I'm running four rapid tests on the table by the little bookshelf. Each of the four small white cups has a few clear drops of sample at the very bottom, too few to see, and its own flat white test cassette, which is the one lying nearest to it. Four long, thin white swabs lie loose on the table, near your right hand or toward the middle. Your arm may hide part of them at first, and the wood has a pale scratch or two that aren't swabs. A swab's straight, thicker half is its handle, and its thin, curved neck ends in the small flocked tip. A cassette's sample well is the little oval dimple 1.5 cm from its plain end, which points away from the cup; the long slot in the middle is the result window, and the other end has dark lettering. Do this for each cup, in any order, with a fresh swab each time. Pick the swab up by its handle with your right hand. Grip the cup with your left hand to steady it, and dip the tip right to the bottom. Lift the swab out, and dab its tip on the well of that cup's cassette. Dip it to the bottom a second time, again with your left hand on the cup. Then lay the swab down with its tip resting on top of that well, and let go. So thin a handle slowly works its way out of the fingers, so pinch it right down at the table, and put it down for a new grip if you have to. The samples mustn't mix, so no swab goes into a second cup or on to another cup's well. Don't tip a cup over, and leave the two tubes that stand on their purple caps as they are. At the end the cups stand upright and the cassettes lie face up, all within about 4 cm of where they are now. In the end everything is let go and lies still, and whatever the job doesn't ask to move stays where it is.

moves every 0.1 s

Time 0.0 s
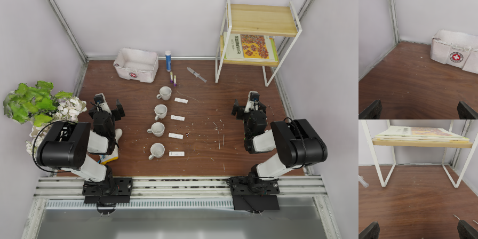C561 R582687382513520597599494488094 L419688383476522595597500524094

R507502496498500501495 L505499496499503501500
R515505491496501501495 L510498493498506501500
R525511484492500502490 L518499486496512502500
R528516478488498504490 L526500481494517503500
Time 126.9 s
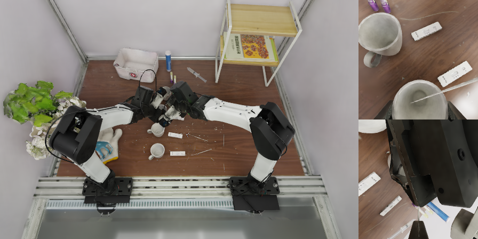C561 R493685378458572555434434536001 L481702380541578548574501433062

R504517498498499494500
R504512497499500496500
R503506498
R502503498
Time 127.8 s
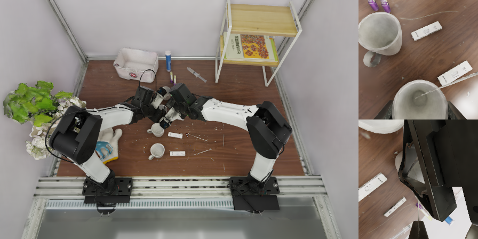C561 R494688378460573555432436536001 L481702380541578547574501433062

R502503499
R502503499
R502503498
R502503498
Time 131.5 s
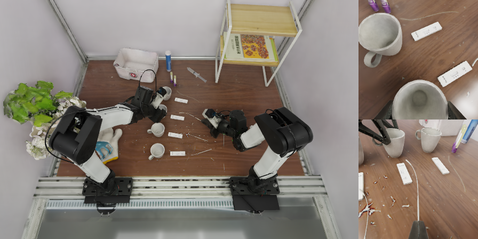C561 R530705365427542554555488583001 L481702380541578548574501433062

R499493504501501508500
R498491506502500506500
R498490507503500505500
R498491506503500504500
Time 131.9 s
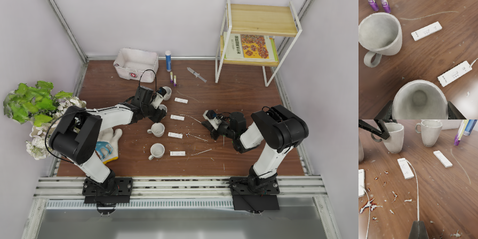C561 R531708364427543553556493582001 L481702380541578548574501433062

R498493506503500504500
R498494506502500503500
R498492506503500503500
R497488507504500504500
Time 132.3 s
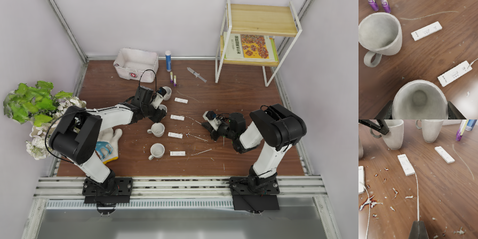C561 R531709363427544553556495582001 L481702379541578548574501433062

R497488507504500504500
R498488508504500504500
R498488508504500503500
R497488508505499503500
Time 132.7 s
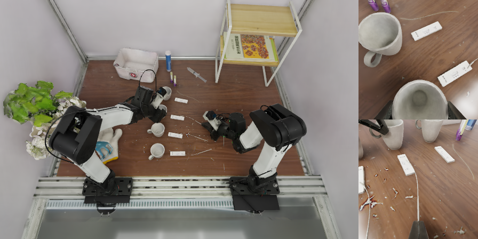C561 R531709363427544553557495582001 L481702379541578548574501433062

R497488507505499503500
R498489507504499503500
R498491506503500502500
R498494504
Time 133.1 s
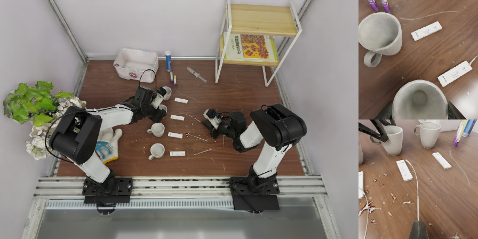C561 R531707365426541554557494582001 L481702379541578548574501433062

R499497501
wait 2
R500503499499500500500
R501507498498500499500
R501507498
R501510497497500499500
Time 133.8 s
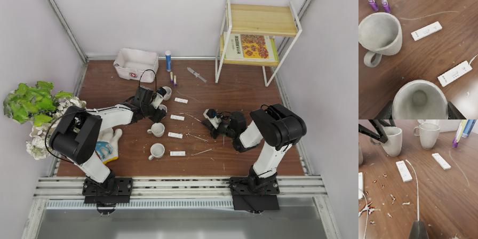C561 R531707365426541554557494582001 L481702379541578548574501433062

R501513496496500499500
R502514496496500499500
R502514496496500499500
R502512495496500499500
